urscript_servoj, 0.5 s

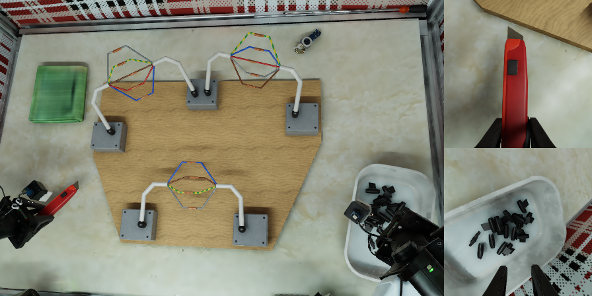R joints -54 64 45 -52 -19 -108, 183 -463 123, 45 -7 -89, 74 -54 41, 25. L joints 19 69 36 -46 23 64, 222 311 70, 30 -30 -91, -73 -68 -2, 28. Camera 123 -238 942, 26 14 -95, 0 -99 -14
servoj([-0.9394, 1.1180, 0.7830, -0.9000, -0.3337, -1.8855]) # right
rq_move(182) # right
servoj([0.3336, 1.2094, 0.6353, -0.7982, 0.3944, 1.1166]) # left
rq_move(172) # left

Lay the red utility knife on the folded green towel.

rq_move(180) # right
servoj([0.1849, 1.4337, 0.8651, -0.6634, 0.2415, 0.5616]) # left
rq_move(255) # left
